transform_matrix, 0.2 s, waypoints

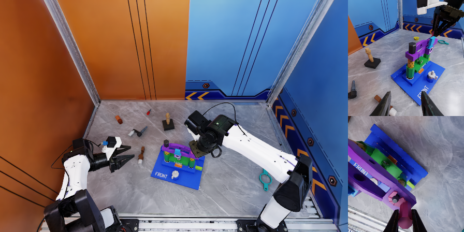R 257 -48 195, 25 12 -96, 44 -90 0, 16. L 245 244 205, 45 -86 -25, -88 -47 0, 44. Camera -135 49 872, 66 1 -75, 1 -100 -1
right matrix: 0.863 0.441 0.248 0.257 0.425 -0.898 0.118 -0.048 0.275 0.004 -0.962 0.195; gripper: 0.016
left matrix: 0.114 -0.884 0.453 0.245 -0.222 -0.467 -0.856 0.244 0.968 -0.003 -0.249 0.205; gripper: 0.044

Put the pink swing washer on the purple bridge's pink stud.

right matrix: 0.889 0.380 0.256 0.260 0.366 -0.925 0.101 -0.048 0.275 0.004 -0.962 0.193; gripper: 0.000
left matrix: 0.114 -0.884 0.452 0.245 -0.220 -0.467 -0.857 0.244 0.969 -0.002 -0.248 0.205
